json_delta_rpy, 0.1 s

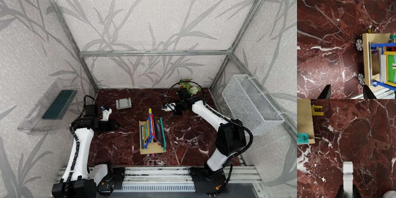R 379 -107 152, 32 42 -85, 94 -3 35, 9. L 226 258 207, 38 -42 -82, 0 -89 45, 41. Camera -119 46 888, 64 1 -77, 0 -100 -1

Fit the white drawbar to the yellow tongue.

{"right": {"position": {"x": -16.3, "y": 7.3, "z": 19.1}, "rotation": {"roll": 2.1, "pitch": -5.2, "yaw": 3.5}, "grip": 0.00}, "left": {"position": {"x": 1.0, "y": -21.3, "z": 13.8}, "rotation": {"roll": -5.6, "pitch": 1.1, "yaw": -3.1}, "grip": 0.45}}
